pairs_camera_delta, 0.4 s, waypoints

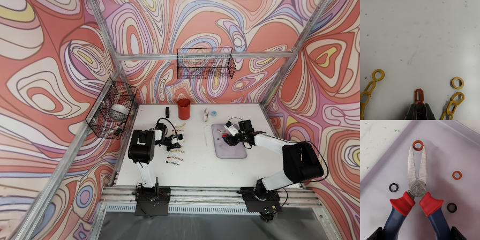R 342 127 942, -30 16 94, 82 -47 34, 66. L -7 189 962, 73 39 56, 8 77 -64, 8. Camera 880, -4 -63 -78

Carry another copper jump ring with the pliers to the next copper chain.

R: position x=-31 y=-10 z=-29 rotation rx=-0.2 ry=-4.7 rz=-5.7 grip=-6 | L: position x=+1 y=+1 z=-1 rotation rx=+0.5 ry=-0.2 rz=+0.2 grip=-4
